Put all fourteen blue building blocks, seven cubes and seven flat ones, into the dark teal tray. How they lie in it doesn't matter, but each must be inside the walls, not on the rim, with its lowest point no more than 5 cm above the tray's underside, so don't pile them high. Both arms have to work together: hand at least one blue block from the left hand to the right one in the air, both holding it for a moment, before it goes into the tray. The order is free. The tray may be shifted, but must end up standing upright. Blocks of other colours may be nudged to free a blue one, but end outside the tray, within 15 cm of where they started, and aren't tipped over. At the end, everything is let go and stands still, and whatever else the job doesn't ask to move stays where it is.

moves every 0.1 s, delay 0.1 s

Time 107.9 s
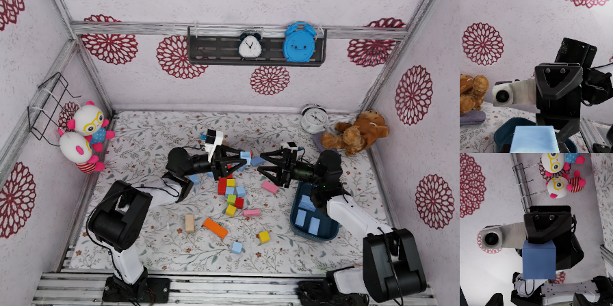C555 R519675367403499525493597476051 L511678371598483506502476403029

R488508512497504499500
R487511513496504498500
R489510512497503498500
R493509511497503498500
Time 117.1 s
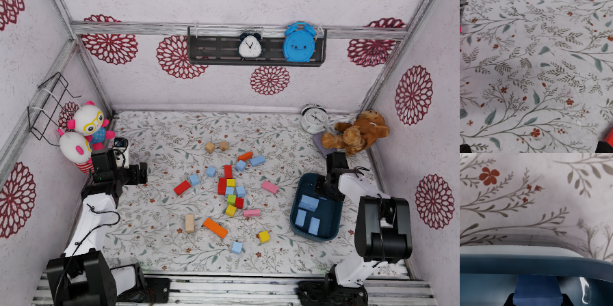C555 R588741373511595528594500465029 L415707382502566575600499497089

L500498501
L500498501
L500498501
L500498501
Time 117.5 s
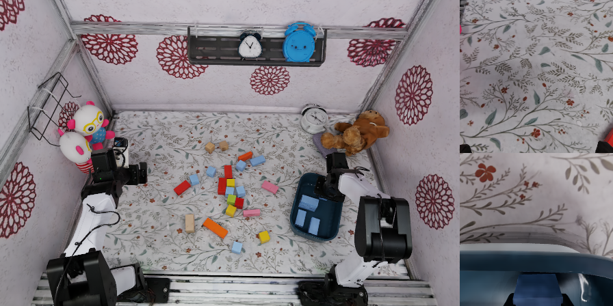C555 R588742373511596527593500464029 L415707382502566575600499498089

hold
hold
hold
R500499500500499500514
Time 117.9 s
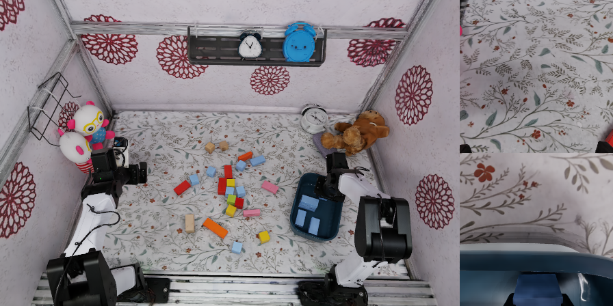C555 R588742373511596527593500464029 L415707383502566575600500498089

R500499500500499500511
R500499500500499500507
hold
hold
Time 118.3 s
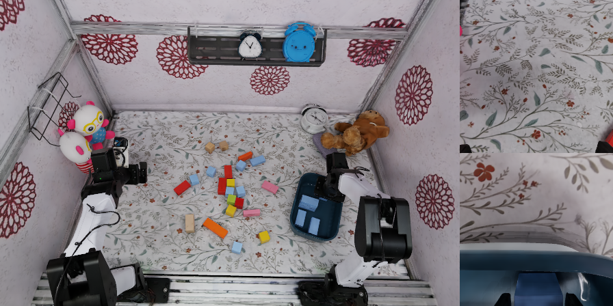C555 R588742372511596527593500464040 L415707383502566576600500498089

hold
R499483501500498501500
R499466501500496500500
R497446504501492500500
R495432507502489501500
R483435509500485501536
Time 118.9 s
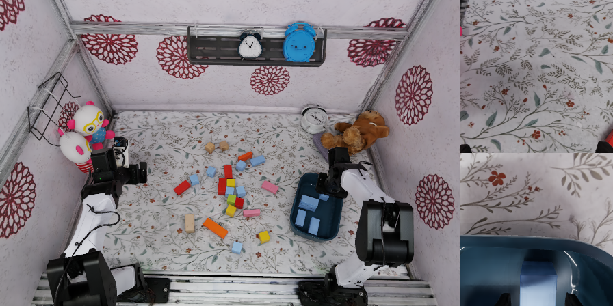C555 R588732374511595528595499468040 L415707383502565576600500498089

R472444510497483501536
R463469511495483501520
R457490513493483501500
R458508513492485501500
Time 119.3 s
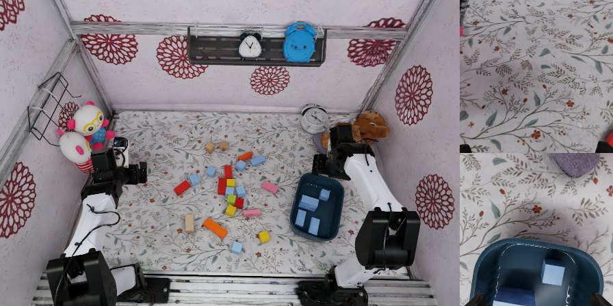C555 R581713380507594533598499483075 L415707383502565576600500498089

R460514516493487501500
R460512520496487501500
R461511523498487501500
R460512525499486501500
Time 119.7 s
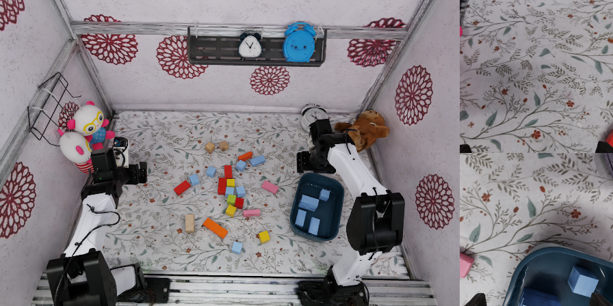C555 R569717385503596527600498497075 L415707383502565576600500498089

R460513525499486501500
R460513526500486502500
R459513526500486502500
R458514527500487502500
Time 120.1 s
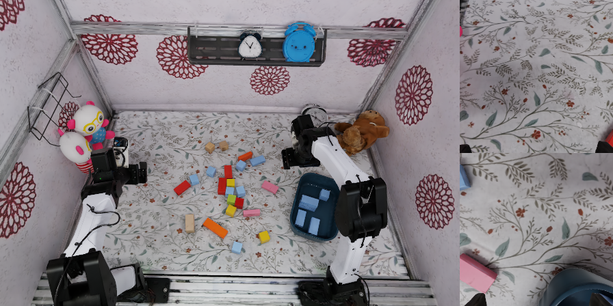C555 R558721393500597526599498511075 L415707383502565576600500498089

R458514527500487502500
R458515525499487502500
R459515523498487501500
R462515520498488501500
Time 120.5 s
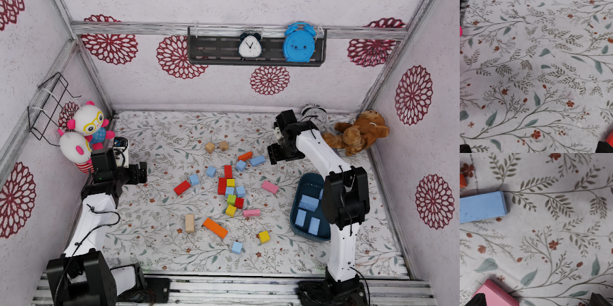C555 R546724402496596526597498523075 L415707383502565576600500498089

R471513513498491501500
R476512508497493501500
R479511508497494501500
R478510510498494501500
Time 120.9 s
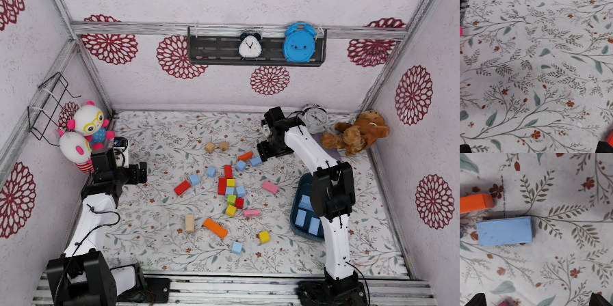C555 R538727408493596525595498532075 L415707383502565576600500498089

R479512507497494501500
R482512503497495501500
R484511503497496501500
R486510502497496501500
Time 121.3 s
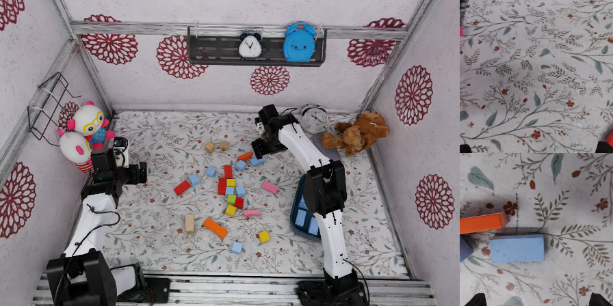C555 R534729410493597525594498535075 L415707383502565576600500498089

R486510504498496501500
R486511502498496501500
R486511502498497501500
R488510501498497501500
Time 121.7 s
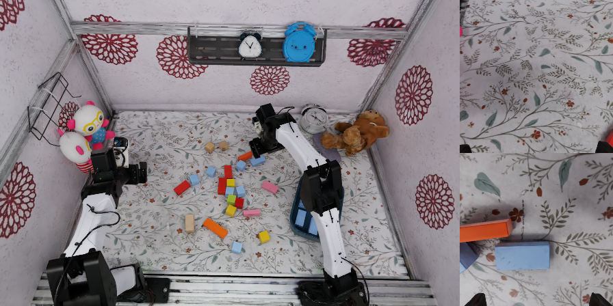C555 R532729412492597524593498537075 L415707383502565576600500498089

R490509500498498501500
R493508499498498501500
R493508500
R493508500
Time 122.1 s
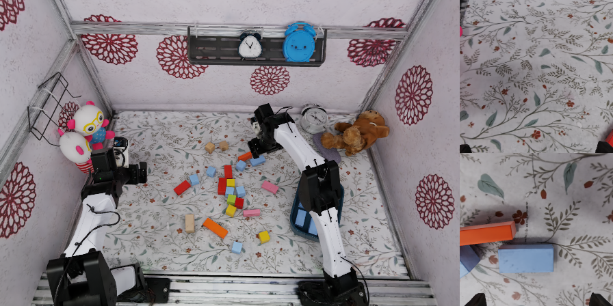C555 R531730412492597524593498538075 L415707383502565576600500498089

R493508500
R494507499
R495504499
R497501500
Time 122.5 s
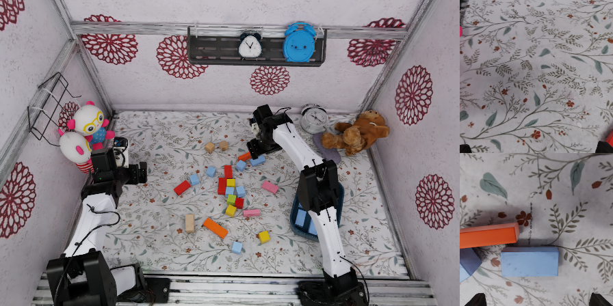C555 R530732412491597523592499539075 L415707383502565576600500498089

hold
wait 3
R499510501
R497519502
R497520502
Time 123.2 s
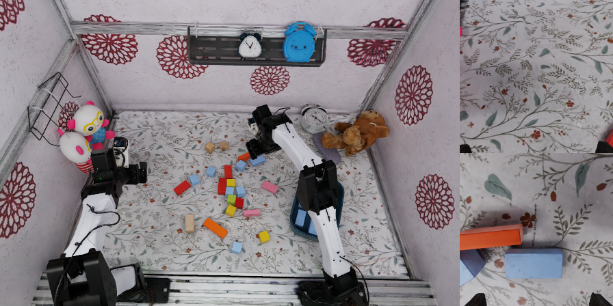C555 R529732412490597523592500539075 L415707383502565576600500498089

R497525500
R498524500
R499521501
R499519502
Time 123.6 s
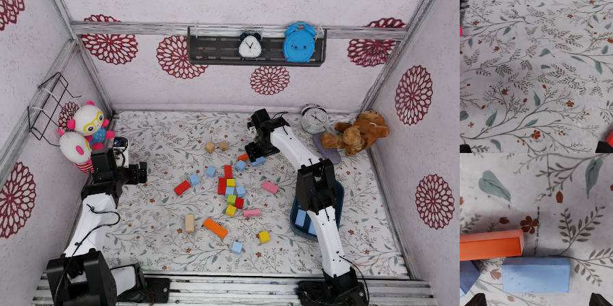C555 R528738412491597522592500540075 L415707383502565576600500498089

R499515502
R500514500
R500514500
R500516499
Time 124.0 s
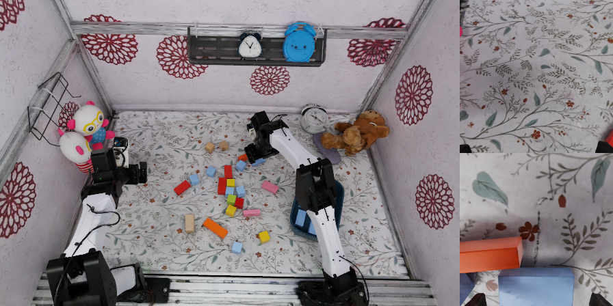C555 R528740413490597523592500540075 L415707383502565576600500498089

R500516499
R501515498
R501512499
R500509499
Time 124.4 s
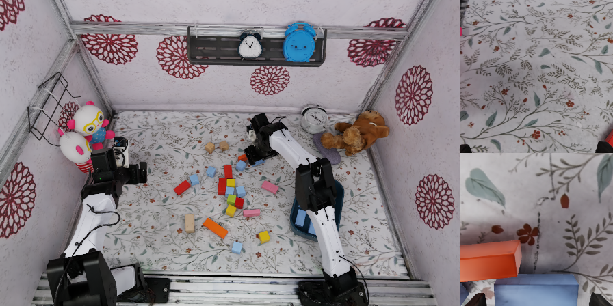C555 R528743413490597523592500540075 L415707383502565576600500498089

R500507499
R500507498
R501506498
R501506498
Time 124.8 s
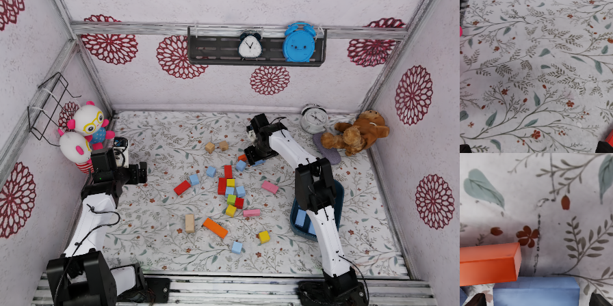C555 R528744413490597523592500540075 L415707383502565576600500498089

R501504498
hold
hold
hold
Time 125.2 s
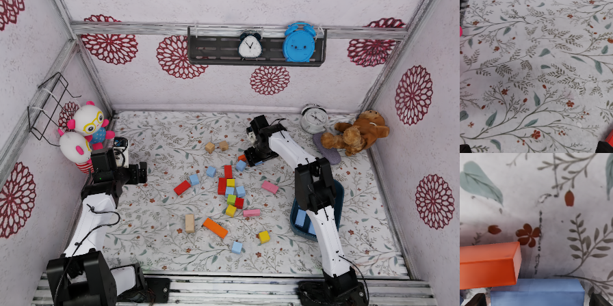C555 R528745413490597522592500540075 L415707383502565576600500498089

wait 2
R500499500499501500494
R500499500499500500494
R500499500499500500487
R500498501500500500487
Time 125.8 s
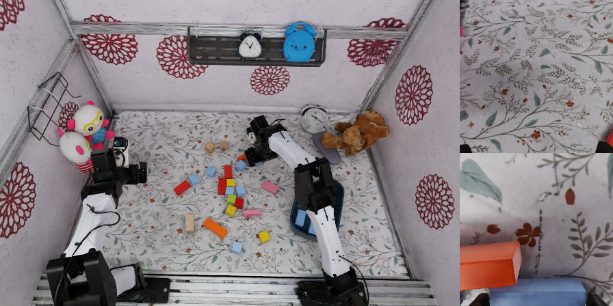C555 R528746412491597522592500539068 L415707383502565576600500498089

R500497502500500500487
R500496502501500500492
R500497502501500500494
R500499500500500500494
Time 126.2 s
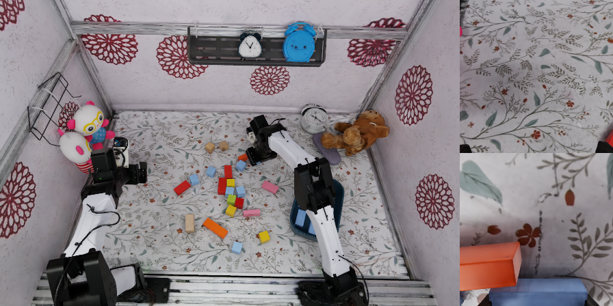C555 R528745413491597522592500539059 L415707383502565576600500498089

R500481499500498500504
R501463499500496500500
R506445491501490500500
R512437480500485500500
